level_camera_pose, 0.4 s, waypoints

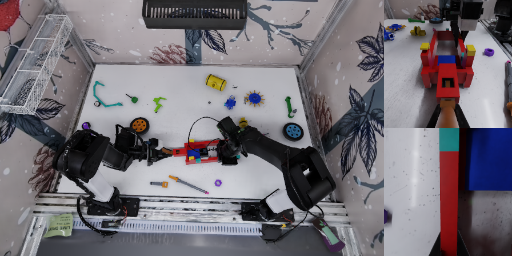R 109 879 297, -28 96 -2, -8 0 100, 12. L -105 858 319, 97 25 6, 6 -1 -100, 15. Camera 908, -1 89 45, 100 1 0
R527720324472596498492500600012 L474714330597525506506499400015

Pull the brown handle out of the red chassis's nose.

R528721324475597498493500600000 L472715330596525507507498400000
